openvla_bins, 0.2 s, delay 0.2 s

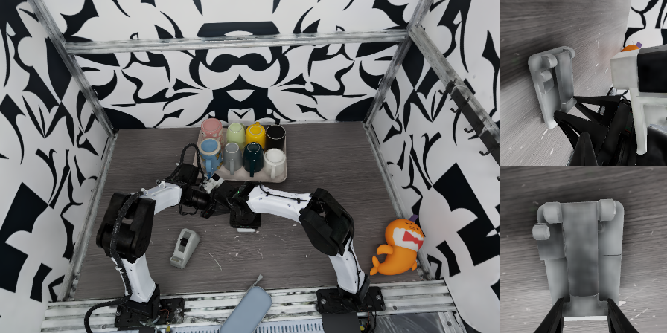R -14 200 1025, 1 46 89, 100 2 -2, 40. L -67 147 998, 89 32 33, 46 -51 -73, 0. Camera 983, 0 -57 -82

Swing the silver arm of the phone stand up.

128 128 128 128 129 128 81 127 129 132 129 125 128 0
